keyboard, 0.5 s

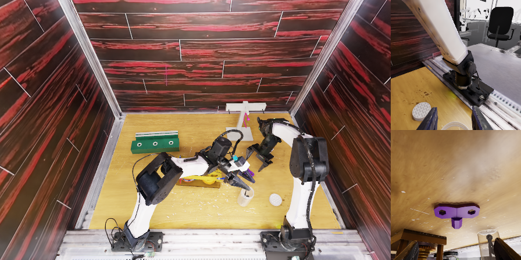R 285 822 450, -35 89 -29, 62 0 -78, 80. L 210 702 294, 76 9 -64, -65 -1 -76, 33. Camera 885, -1 77 63, 100 1 0

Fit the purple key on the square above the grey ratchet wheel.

R> x1 L> s1
